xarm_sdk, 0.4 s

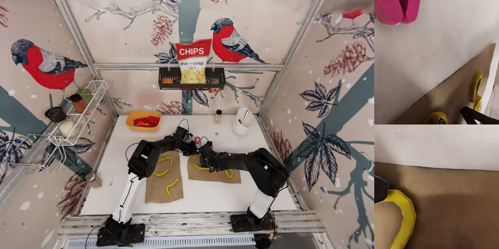R 336 -146 17, 53 -5 -85, -9 -100 0, 53. L 397 -99 20, -8 -82 -57, -8 -57 82, 0. Camera -112 35 858, 67 -7 -74, -8 -100 2
right.set_servo_cartesian([336.1, -145.7, 16.8, 179.9, -32.3, -5.2])
right.set_gripper_position(529)
left.set_servo_cartesian([397.1, -98.8, 20.2, 124.9, -0.9, -6.3])
left.set_gripper_position(0)

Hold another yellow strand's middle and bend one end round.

right.set_servo_cartesian([339.6, -146.5, 18.2, 179.6, -33.3, -5.4])
right.set_gripper_position(539)
left.set_servo_cartesian([396.0, -97.9, 17.4, 125.8, -0.3, -6.0])
